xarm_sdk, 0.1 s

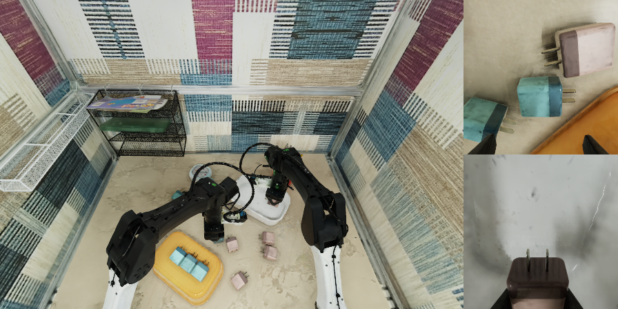R 425 -213 75, -5 -2 -100, 89 -45 -4, 41. L 301 33 72, -2 1 -100, -100 -9 2, 74. Camera -44 -18 840, 69 -2 -73, -2 -100 1
right.set_servo_cartesian([424.6, -212.8, 75.0, -177.9, 2.2, 63.2])
right.set_gripper_position(374)
left.set_servo_cartesian([301.1, 32.6, 71.7, 178.7, 0.8, -84.9])
left.set_gripper_position(686)

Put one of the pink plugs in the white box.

right.set_servo_cartesian([432.7, -211.9, 69.3, -180.1, 1.1, 60.8])
right.set_gripper_position(0)
left.set_servo_cartesian([300.9, 26.6, 62.8, 179.1, 0.9, -82.4])
left.set_gripper_position(689)
